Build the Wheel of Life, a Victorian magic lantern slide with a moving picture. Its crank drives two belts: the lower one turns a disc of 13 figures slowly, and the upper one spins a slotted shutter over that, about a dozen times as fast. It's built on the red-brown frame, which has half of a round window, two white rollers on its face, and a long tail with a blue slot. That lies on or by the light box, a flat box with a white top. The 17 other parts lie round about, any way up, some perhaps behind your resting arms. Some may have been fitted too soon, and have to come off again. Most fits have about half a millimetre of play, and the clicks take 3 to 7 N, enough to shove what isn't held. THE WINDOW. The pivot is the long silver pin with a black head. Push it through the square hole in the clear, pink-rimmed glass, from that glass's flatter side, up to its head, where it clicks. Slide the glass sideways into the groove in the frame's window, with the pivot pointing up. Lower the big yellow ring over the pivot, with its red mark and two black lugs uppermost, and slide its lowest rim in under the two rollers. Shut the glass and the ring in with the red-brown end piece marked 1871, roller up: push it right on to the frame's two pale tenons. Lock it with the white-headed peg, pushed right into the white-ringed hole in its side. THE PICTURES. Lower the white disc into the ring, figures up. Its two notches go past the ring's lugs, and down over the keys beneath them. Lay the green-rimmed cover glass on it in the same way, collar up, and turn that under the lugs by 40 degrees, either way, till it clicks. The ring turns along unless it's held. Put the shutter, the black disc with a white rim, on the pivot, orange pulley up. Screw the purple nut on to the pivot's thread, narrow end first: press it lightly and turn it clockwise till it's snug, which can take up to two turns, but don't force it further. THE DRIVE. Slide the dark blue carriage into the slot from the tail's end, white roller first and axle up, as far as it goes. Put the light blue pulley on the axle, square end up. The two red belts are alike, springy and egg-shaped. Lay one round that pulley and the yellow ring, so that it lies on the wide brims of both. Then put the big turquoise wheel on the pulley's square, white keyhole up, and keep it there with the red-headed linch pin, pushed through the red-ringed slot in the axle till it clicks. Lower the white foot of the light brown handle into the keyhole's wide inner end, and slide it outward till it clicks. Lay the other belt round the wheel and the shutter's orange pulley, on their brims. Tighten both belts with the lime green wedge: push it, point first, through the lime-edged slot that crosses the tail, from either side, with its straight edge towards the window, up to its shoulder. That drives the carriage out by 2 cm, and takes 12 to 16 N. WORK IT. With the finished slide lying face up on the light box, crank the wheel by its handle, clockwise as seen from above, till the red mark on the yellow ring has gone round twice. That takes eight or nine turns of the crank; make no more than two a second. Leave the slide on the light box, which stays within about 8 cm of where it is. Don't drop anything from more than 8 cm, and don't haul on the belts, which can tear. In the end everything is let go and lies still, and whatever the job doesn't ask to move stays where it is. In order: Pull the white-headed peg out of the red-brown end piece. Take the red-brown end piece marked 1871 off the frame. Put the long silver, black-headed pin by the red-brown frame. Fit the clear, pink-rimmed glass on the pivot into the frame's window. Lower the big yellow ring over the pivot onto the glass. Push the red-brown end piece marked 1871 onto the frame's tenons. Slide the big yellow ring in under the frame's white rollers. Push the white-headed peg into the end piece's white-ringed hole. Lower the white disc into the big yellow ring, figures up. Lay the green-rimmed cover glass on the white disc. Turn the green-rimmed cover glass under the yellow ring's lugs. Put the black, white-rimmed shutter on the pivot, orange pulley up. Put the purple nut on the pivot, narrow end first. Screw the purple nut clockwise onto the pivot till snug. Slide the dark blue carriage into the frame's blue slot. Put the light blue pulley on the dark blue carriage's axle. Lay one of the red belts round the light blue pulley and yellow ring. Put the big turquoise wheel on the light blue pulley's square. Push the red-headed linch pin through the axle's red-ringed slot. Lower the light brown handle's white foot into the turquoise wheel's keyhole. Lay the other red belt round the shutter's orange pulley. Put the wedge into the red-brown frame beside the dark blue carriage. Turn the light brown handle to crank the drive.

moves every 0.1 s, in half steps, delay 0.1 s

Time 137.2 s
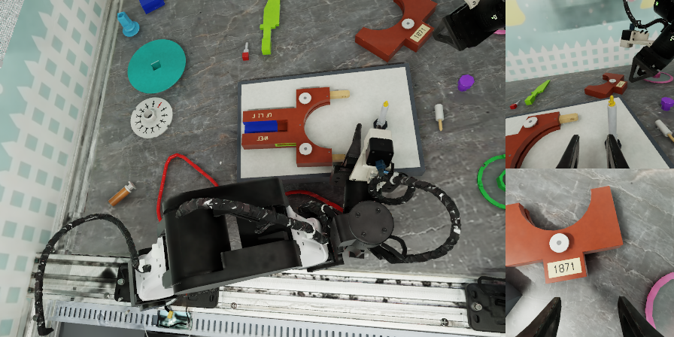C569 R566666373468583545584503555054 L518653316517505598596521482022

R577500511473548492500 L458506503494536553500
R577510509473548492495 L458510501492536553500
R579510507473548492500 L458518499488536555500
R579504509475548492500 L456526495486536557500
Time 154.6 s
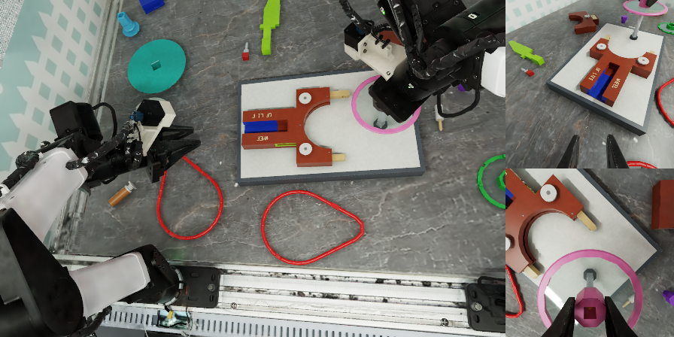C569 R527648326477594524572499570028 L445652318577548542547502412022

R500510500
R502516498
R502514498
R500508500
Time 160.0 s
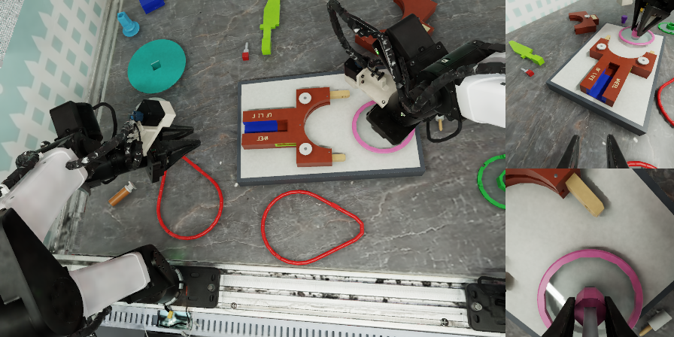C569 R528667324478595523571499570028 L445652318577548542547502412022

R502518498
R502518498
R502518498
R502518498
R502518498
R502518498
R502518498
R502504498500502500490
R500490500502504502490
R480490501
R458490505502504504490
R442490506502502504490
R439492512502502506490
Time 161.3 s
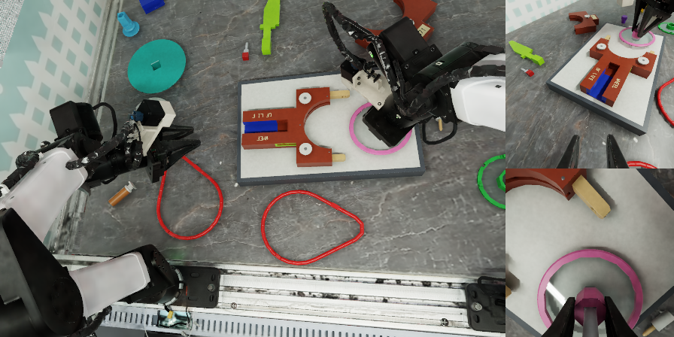C569 R524667323479595522571499570028 L445652318577548542547502412022

R449492516504504506490
R465494516504506506490
R469494516504506504490
R469494518504504504490
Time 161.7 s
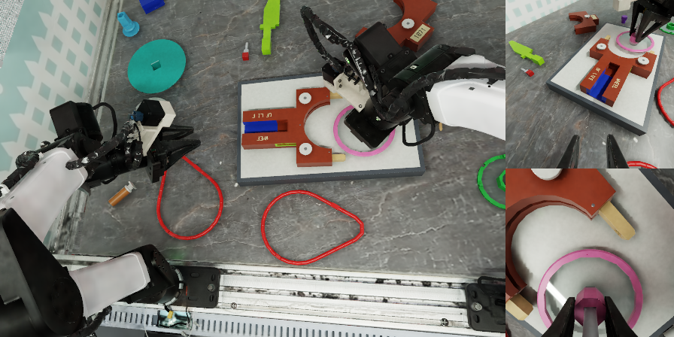C569 R519667323479595523571499570028 L445652318577548542547502412022

R467494518504504504490
R469496516504504506490
R469496516504504506490
R469496516502502506490
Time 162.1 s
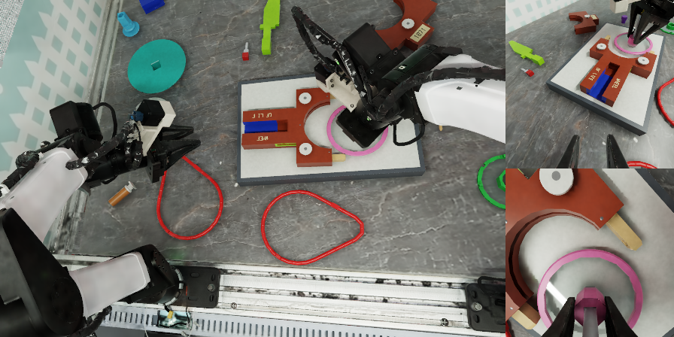C569 R516667324479595523571499570028 L445652318577548542547502412022

R467496516502502506490
R475496516502502506490
R481496513502502506490
R485496511502502506490
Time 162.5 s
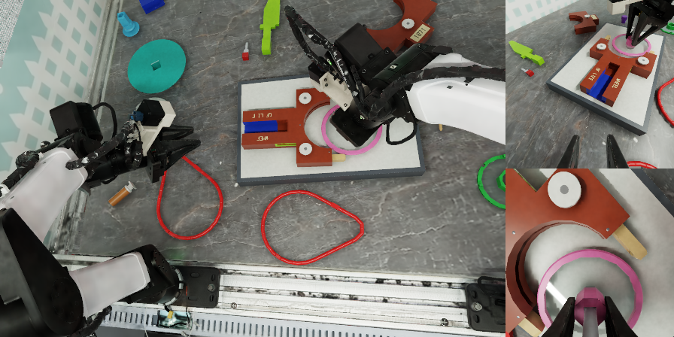C569 R514667324479595523571499570028 L445652318577548542547502412022

R485496511502502506490
R485496511502502504490
R485496511502502504490
R487496511502502504490
R491496509
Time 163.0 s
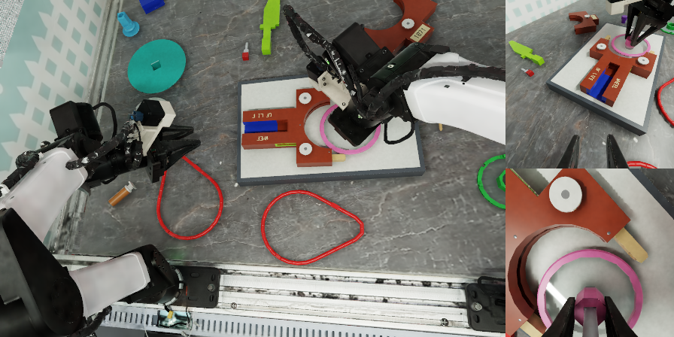C569 R513667325479595523572499570028 L445652318577548542547502412022

R492496507
R494496506
R494498506
R496498506
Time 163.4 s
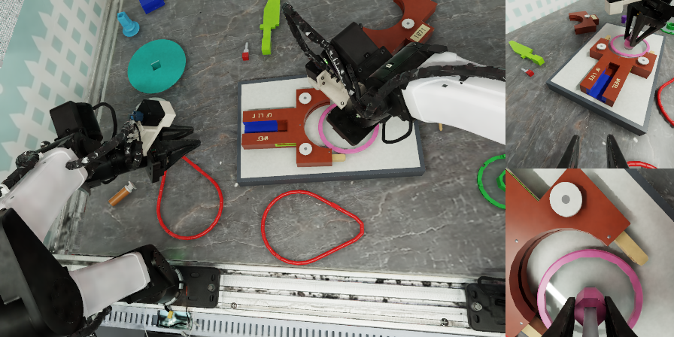C569 R512667325478595523572500569028 L445652318577548542547502412022

R496496504
R498498502
hold
hold
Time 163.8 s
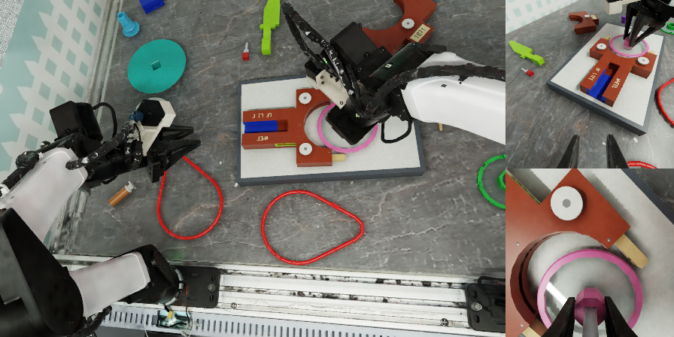C569 R512667326478595524572500569028 L445652318577548542547502412022

hold
hold
R502498498502500500509
R504500494502500498500
R504500494
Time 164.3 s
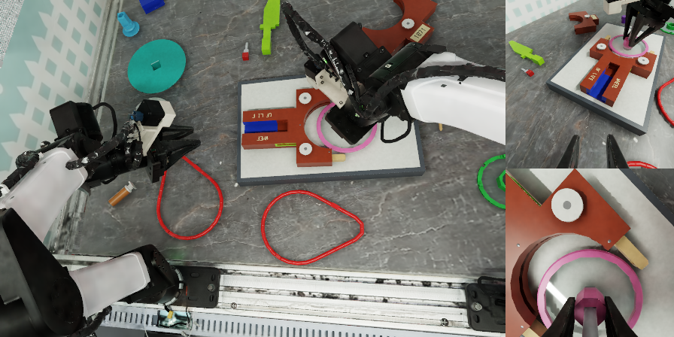C569 R511667326477594524572500570028 L445652318577548542547502412022

R506500494
R506500496
R506502498
R506502498
R504502498
hold
R502500498
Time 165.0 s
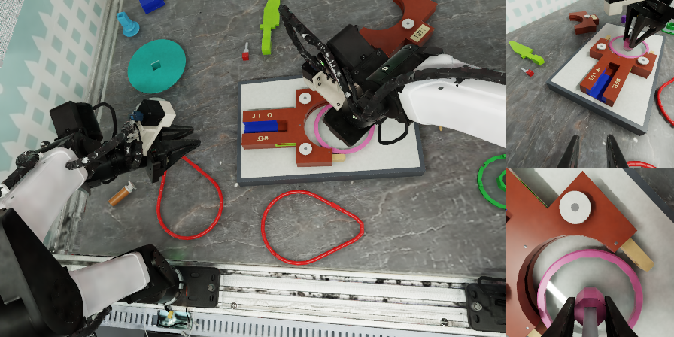C569 R510667325477594524572500570028 L445652318577548542547502412022

R500502498
hold
R494502498
R488500497
R484500497
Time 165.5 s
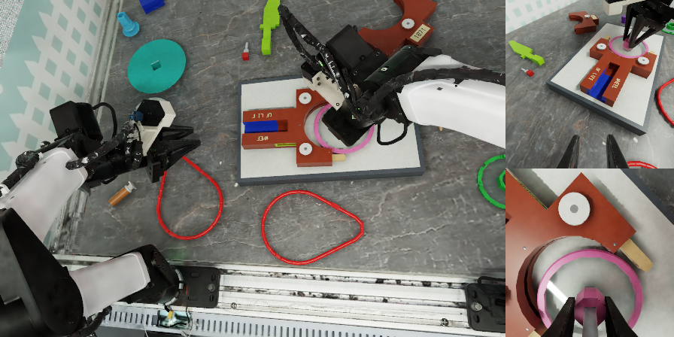C569 R510667326477594525572499569028 L445652318577548542547502412022

R482500497
R482502497
R484502497
R486502499
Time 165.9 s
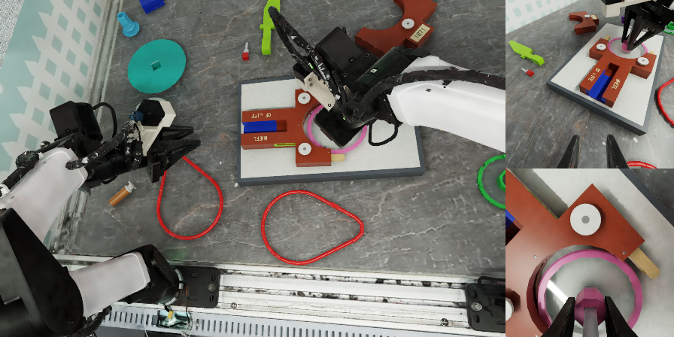C569 R506667326477594525572499570028 L445652318577548542547502412022

R488502497
R494502496
R500502496
R504502496
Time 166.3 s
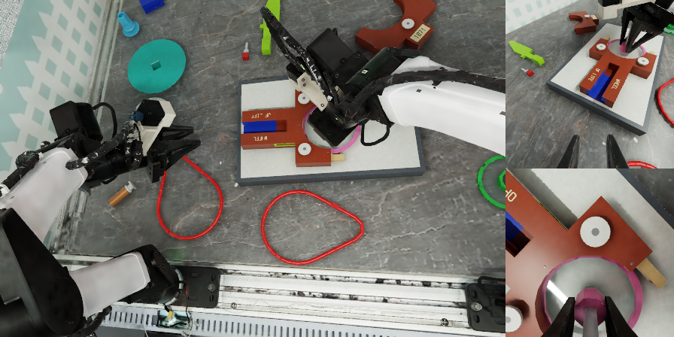C569 R504667326477594525572499570028 L445652318577548542547502412022

R504502496
R506502496
R506502496
R506502496
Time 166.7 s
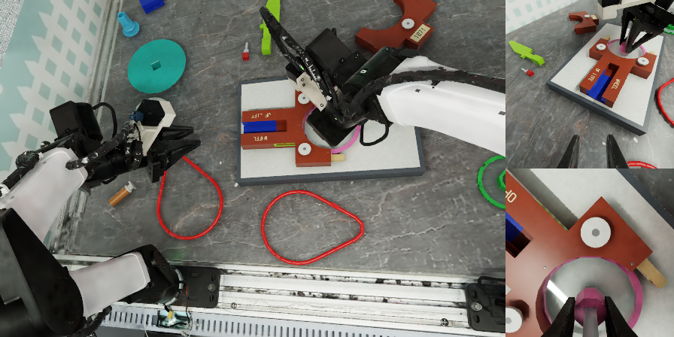C569 R504667326478594525572499569028 L445652318577548542547502412022

R506502496
R506502496
R504502496
R504502496
R504502496
R504502498
R504502498
R504502498
R504502498
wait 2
R502500500498500500514
R502500500498500500512
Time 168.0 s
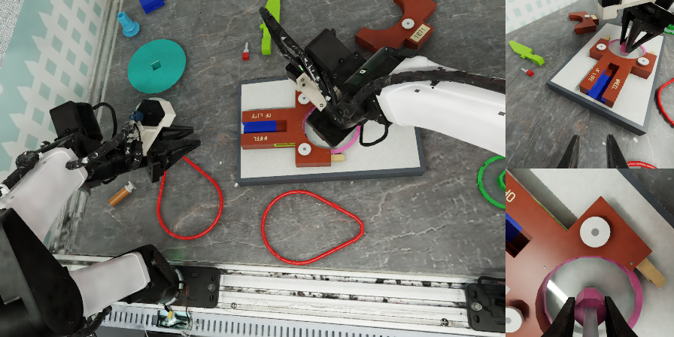C569 R505667325479595524572499569034 L445652318577548542547502412022

R496498504500500502506
R493496509
R493496509
R493496509
R500476498
R509458489500500500500
R513436485
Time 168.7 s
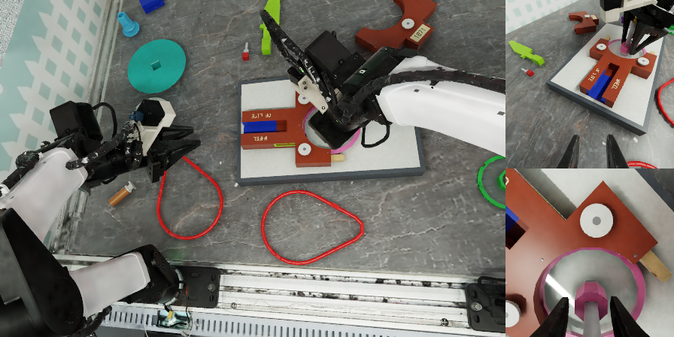C569 R506667324480596522572499569040 L445652318577548542547502412022

R515414485502500502500
R513396485506500506500
R513388485509500507500
R515394483507500508500
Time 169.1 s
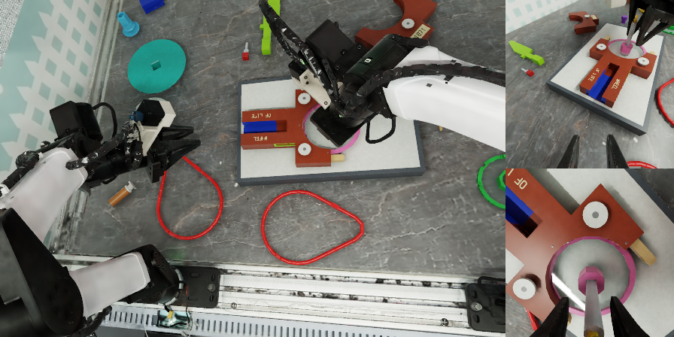C569 R507658322480596522572499569040 L445652318577548542547502412022

R519402481504500506500
R517428483
R513452485
R511468489
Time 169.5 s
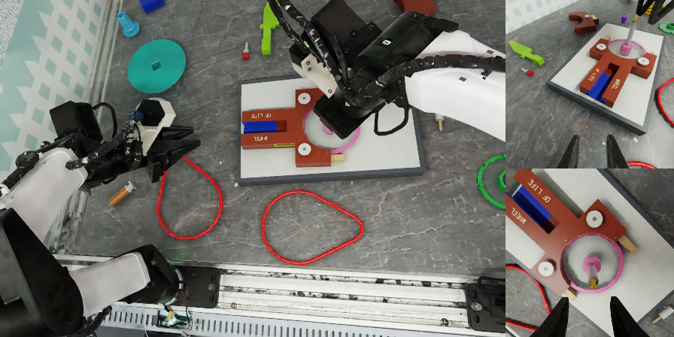C569 R508649321479595522572500569040 L445652318577548542547502412022

R508474493
R506472496504500504500
R504470498506500504500
R502472498506500504500
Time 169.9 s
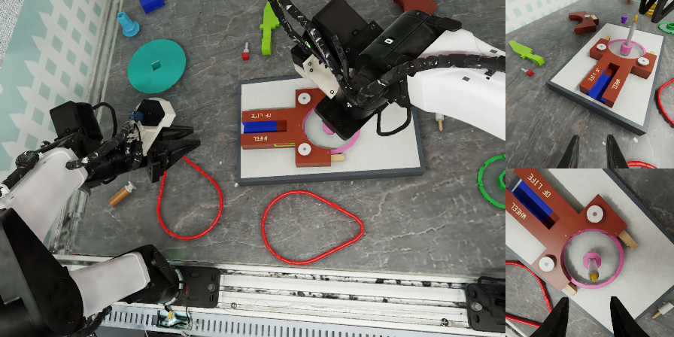C569 R509648320479595522572500569040 L445652318577548542547502412022

R502480500
R502490502
hold
R500504502
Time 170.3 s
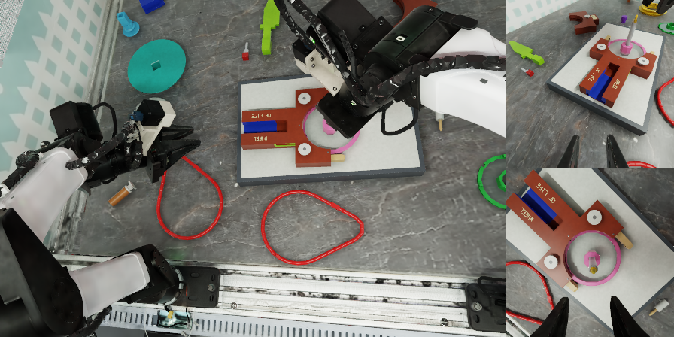C569 R509645320478595524572500569040 L445652318577548542547502412022

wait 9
R524494498500494494500
R550486495497490490500
R576492495497490486500
R594496496499492488500
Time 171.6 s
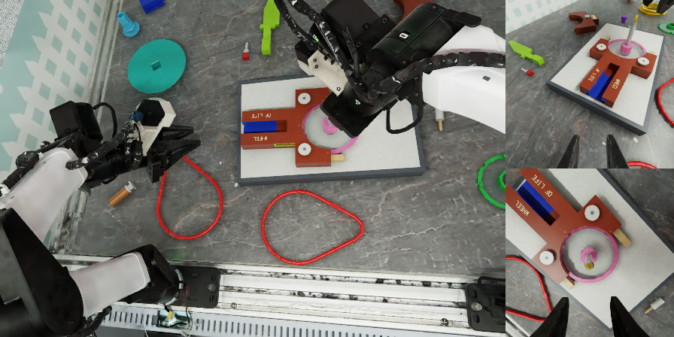C569 R513645320481596522570497571040 L445652318577548542547502412022

R598504491499492488500
R599518483495494486494
R595524484493494486494
R597528481493496486500
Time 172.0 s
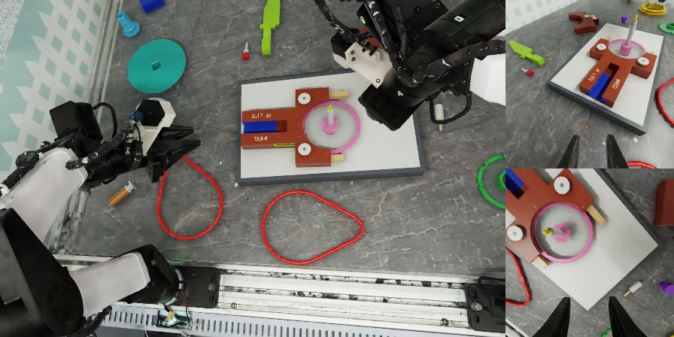C569 R528645321485596523569494572035 L445652318577548542547502412022

R571520483493496490500
R571518483493498490500
R573518483493500492500
R591526480489502491500
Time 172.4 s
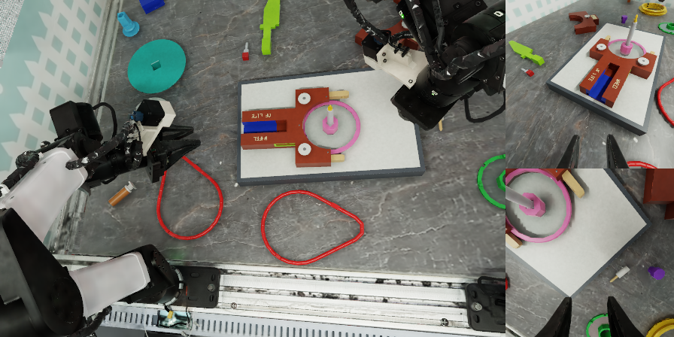C569 R540648321490597521569492572035 L445652318577548542547502412022

R571520481491502493500
R567520481491502493495
R573522479489504493495
R587526478487506493500
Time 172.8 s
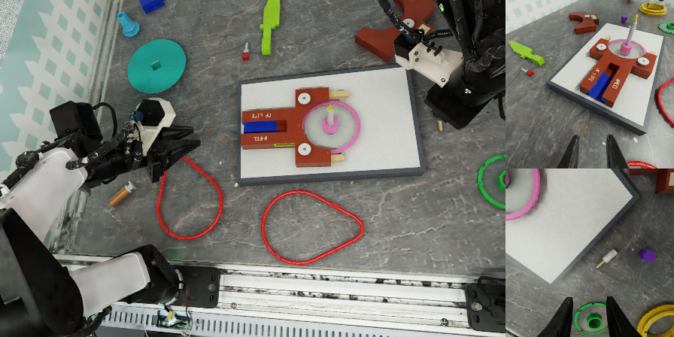C569 R551650321494598519571491570030 L445652318577548542547502412022

R571520479490506495500
R567520477490506495500
R570522475488506497500
R584526474486510495500
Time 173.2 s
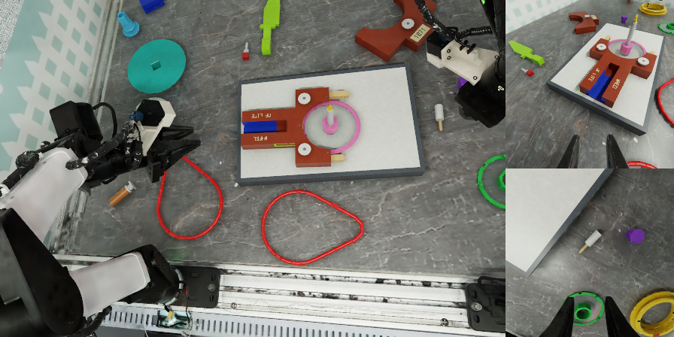C569 R563652321497599517575491566030 L445652318577548542547502412022

R566522475488508497500
R560524474486506499500
R566526473486506499500
R580532470482510499500
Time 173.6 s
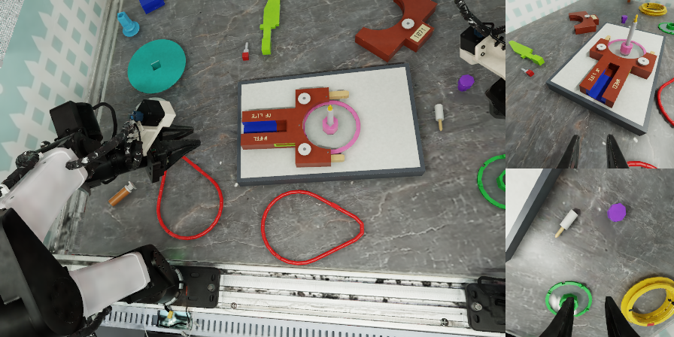C569 R575654321500599515579491561030 L445652318577548542547502412022

R560532470482508499500
R556536470480506501500
R560538472480506501500
R568538471480508503500
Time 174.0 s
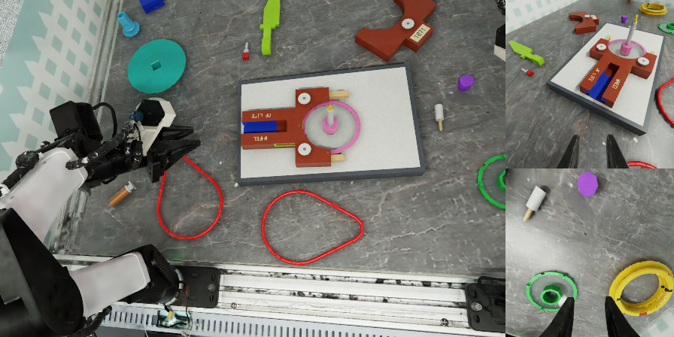C569 R587656320502599512583492556030 L445652318577548542547502412022

R558534474482508503500
R543526481484504503500
R533522486486502505500
R531518488488502505500
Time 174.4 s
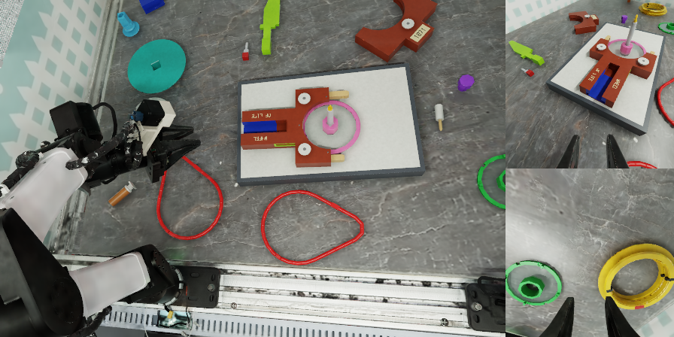C569 R596659319502600507585494552030 L445652318577548542547502412022

R527516484488502505500
R519514485490502505500
R513512485490500505500
R511512485490502505500
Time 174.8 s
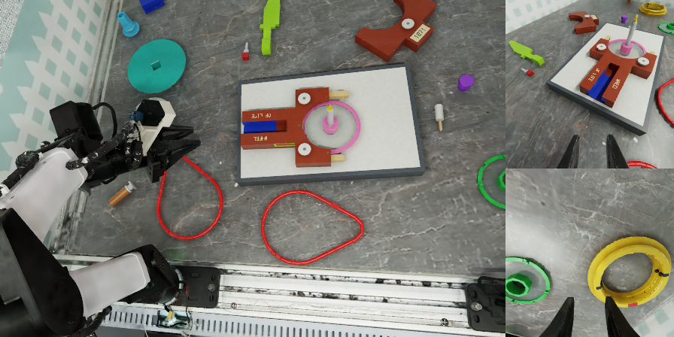C569 R601660319503600506586495551030 L445652318577548542547502412022

R513514485488502505500
R513516483488502505500
R509514483488502505500
R503512482490502505500
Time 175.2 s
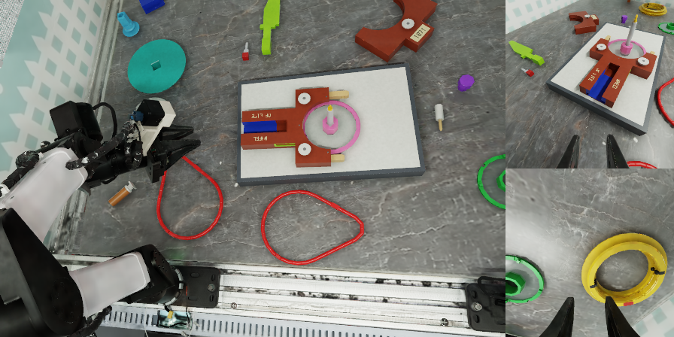C569 R604661319503600505587495550030 L445652318577548542547502412022

R497510484490500505500
R497510482490500505500
R497510482490500505500
R497510482490502505500
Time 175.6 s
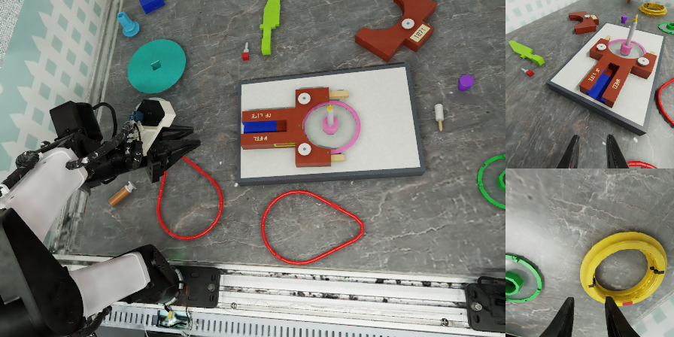C569 R604661319502600505586496550030 L445652318577548542547502412022

R495510484490502505500
R495506488494500504500
R496502494
hold
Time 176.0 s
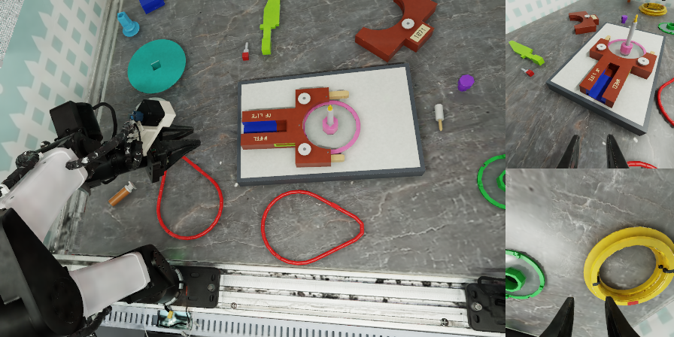C569 R604662317501600501587499550030 L445652318577548542547502412022

hold
hold
hold
hold
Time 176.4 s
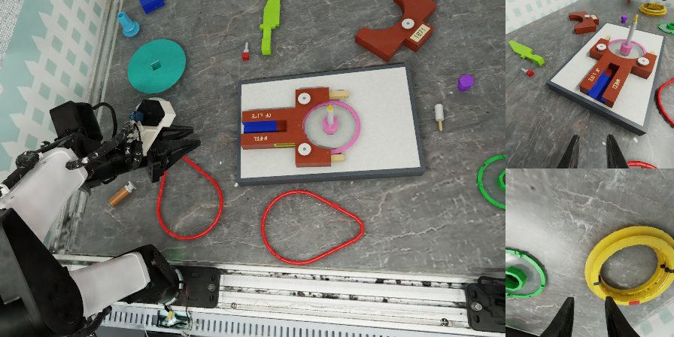C569 R604662317500600501587499550030 L445652318577548542547502412022

hold
hold
hold
R502506506500518500500
R505510514502534500500
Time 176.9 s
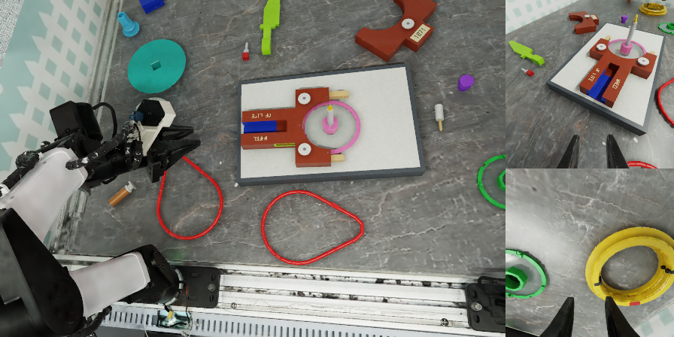C569 R603662317500600501587500550030 L445652318577548542547502412022

R507516520502548500500
R510520525504556500500
R510532523504548500500
R507538520504538498500
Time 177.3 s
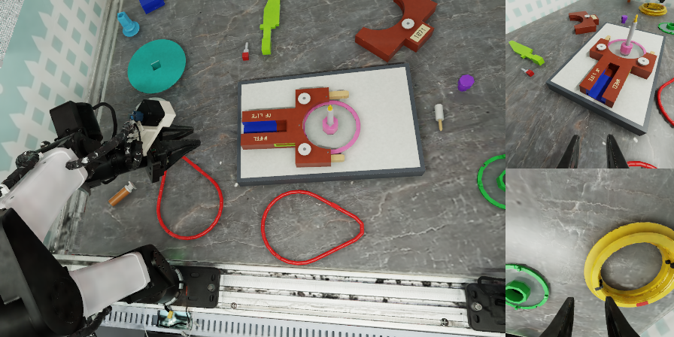C569 R604665319500600500595500531030 L445652318577548542547502412022

R505540514502526498500
R502540506500518500500
R500540500498512500500
R500536498500508500500
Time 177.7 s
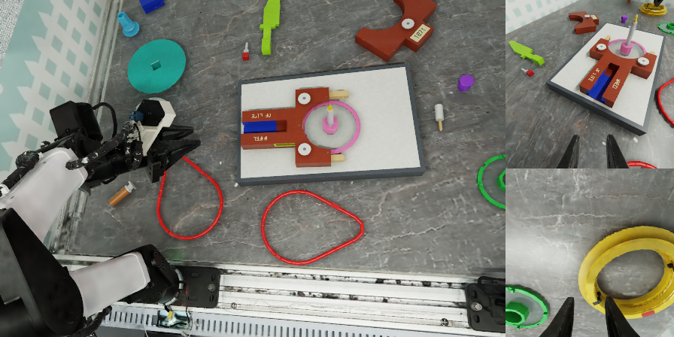C569 R605669321500600501598499522030 L445652318577548542547502412022

R500534496500506500500
R500532496
R500532496
R500532496
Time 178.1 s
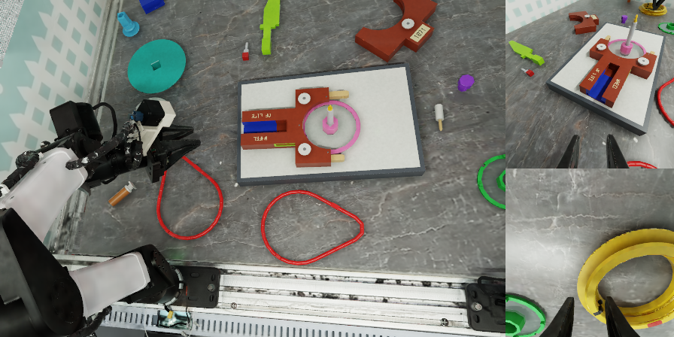C569 R605672321500600502598499522030 L445652318577548542547502412022

R500526494
R500520496
R500516496
R498514494
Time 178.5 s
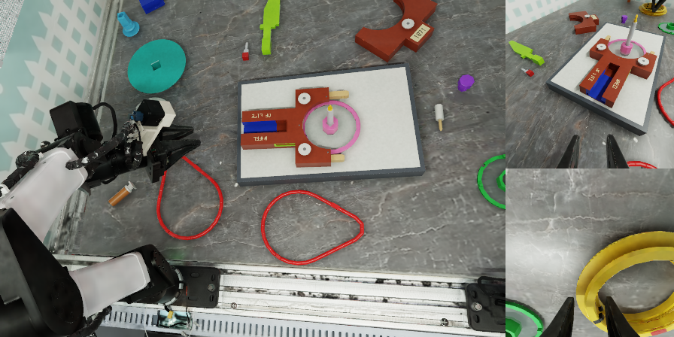C569 R605674321501600502598499522030 L445652318577548542547502412022

R498514494
R497514492
R498512494
R500508496
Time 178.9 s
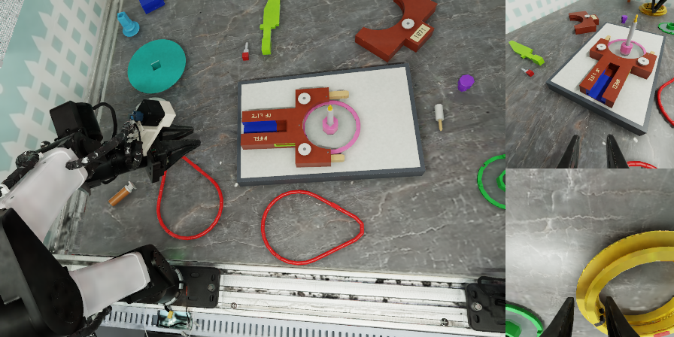C569 R605675320500600501598499520030 L445652318577548542547502412022

hold
hold
hold
hold
